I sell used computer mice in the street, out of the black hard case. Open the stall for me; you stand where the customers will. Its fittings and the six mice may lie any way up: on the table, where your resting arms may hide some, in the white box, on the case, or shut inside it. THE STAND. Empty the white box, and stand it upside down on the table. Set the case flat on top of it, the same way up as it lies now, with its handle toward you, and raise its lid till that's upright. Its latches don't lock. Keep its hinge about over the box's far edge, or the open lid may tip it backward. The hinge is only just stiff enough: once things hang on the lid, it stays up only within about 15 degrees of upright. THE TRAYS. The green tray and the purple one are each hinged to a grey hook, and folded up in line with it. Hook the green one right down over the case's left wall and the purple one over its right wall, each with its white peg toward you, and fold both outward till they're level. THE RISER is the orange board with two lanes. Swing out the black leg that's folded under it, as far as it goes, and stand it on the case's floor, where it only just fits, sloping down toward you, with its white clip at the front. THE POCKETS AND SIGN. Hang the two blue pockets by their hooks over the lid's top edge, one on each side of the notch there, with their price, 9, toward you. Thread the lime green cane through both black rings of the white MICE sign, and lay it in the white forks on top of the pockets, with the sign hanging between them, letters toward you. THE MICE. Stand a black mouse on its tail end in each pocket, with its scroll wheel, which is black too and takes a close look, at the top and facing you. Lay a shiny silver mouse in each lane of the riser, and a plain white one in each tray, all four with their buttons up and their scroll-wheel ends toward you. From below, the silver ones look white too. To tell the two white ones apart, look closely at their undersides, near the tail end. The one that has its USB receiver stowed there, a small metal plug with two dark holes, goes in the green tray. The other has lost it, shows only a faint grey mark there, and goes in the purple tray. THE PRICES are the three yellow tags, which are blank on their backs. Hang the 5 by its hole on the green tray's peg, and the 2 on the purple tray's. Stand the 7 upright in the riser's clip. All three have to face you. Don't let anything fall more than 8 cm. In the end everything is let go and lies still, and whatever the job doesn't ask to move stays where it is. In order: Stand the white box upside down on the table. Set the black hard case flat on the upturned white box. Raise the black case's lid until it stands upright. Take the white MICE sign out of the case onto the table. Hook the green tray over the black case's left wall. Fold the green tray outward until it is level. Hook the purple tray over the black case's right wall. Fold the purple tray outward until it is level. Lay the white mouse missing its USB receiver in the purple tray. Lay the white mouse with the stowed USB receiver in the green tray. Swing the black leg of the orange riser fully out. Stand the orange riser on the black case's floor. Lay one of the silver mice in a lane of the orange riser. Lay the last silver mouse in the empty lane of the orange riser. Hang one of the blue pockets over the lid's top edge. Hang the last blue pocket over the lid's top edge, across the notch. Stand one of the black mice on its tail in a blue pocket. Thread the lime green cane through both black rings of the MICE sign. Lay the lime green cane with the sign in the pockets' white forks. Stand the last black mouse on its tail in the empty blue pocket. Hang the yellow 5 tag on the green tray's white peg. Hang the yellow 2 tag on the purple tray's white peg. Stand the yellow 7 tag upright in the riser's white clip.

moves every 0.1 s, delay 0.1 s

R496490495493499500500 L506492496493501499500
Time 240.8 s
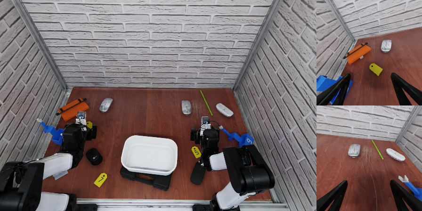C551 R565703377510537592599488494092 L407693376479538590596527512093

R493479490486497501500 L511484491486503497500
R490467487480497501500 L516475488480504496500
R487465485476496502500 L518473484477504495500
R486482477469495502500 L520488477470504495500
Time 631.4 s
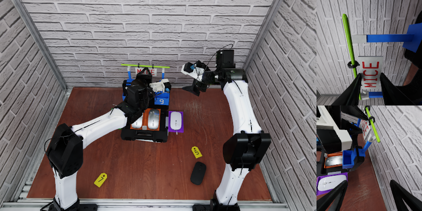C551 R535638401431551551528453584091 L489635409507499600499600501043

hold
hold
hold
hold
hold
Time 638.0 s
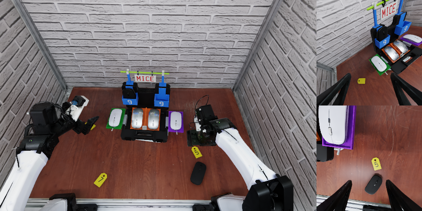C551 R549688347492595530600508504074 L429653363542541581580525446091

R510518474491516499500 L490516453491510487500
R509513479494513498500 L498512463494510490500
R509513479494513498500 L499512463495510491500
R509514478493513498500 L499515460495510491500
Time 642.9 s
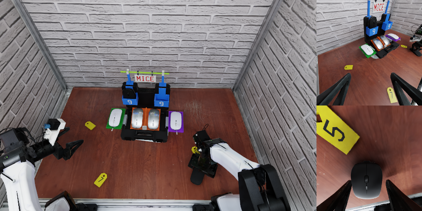C551 R555718323501600501589500455074 L419661340557540572578501437091

R498503504
R498503503
R499503503
R499503502
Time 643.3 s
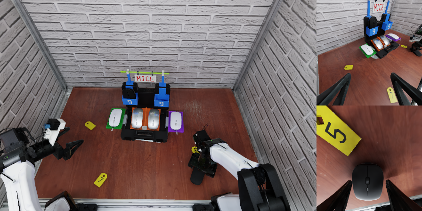C551 R555718324501600501589500455074 L419661340557540572578501437091

R499501502
hold
hold
hold
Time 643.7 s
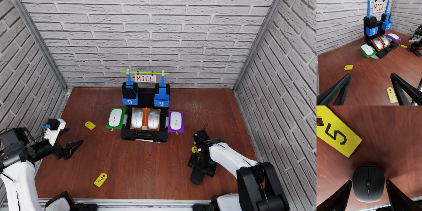C551 R555719324500600502589500455074 L419661340557540572578501437091

R499500500500500501476
R499500500500500501476
R499500500500500501487
R500500500500500500494
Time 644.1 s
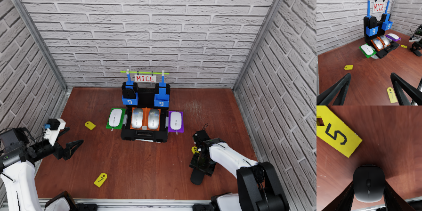C551 R555719324500600502589500455056 L419661340557540572578501437091

R500500500500500500494
R500500500500500500494
R500493500500500500504
R500486499
R500470499
R499456501
R499461502
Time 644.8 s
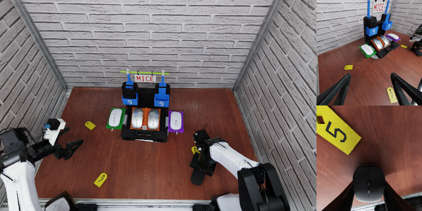C551 R555716324500600501589500455056 L419661340557540572578501437091

R500476498
R502491492497500499500
R502495493497500499500
R501494497
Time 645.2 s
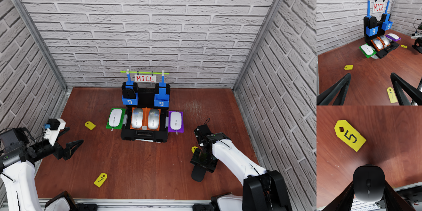C551 R555709325500600502589501455056 L419661340557540572578501437091

R500494499
R500494500
R500495502
R500497502
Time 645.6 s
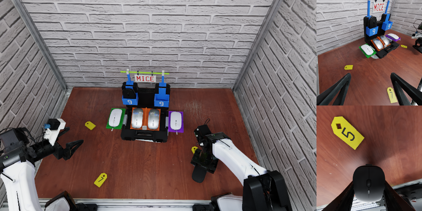C551 R555708324500600500589500455056 L419661340557540572578501437091

R500498502
R500499501
hold
hold
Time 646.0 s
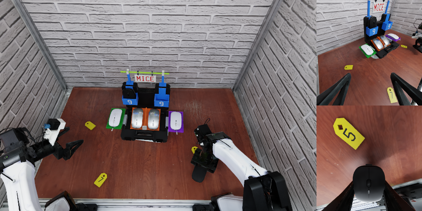C551 R555708324500600501589500455056 L419661340557540572578501437091

hold
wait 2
R493489511507499498500
R486479521515498496500
R480469530521496494500
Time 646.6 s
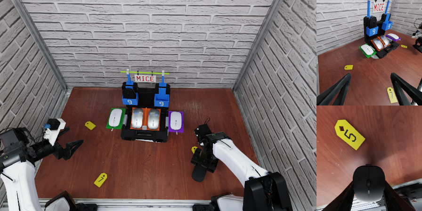C551 R554707325501600503589501455056 L419661340557540572578501437091

R479466534524497494500
R481466536525499493500
R482467537526499492500
R481465538527499492500
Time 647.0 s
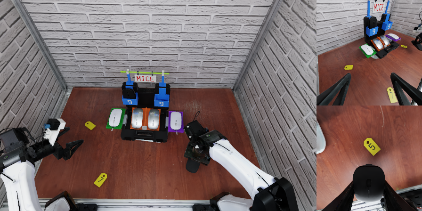C551 R546697333505597525592505462056 L419661340557540572578501437091

R481463540528499493500
R481461542529500493500
R480461543529500493500
R479461543529499493500
